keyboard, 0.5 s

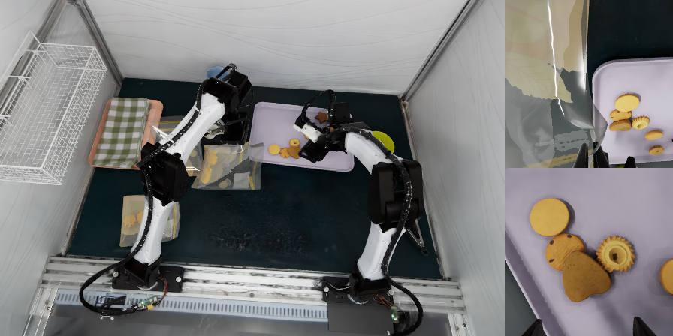R 203 891 546, -42 85 32, 62 1 79, 60. L -16 819 522, 27 96 -1, 17 -4 98, 4. Camera 961, 2 88 47, 100 -2 0

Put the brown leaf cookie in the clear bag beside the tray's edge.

R> a14 f36 w13 L> x4
